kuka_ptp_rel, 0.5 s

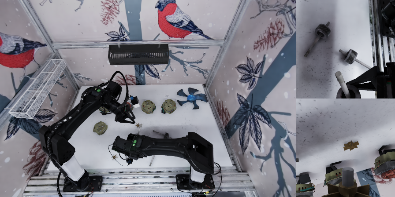R joints 74 99 70 -45 42 -93, 209 12 131, 69 2 -72, 24 94 25, 44. L joints -28 100 98 -75 46 47, 255 25 254, -20 -70 -69, -95 -3 30, 32. Camera -121 -56 880, 64 0 -77, -2 -100 -1

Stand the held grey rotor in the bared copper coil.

R: PTP_REL {A1 0.54, A2 0.45, A3 -0.10, A4 0.18, A5 1.42, A6 -0.75}
R: GRIP(0.0)
L: PTP_REL {A1 -1.22, A2 -0.11, A3 -1.97, A4 3.03, A5 -0.13, A6 -1.82}
L: GRIP(31.5)
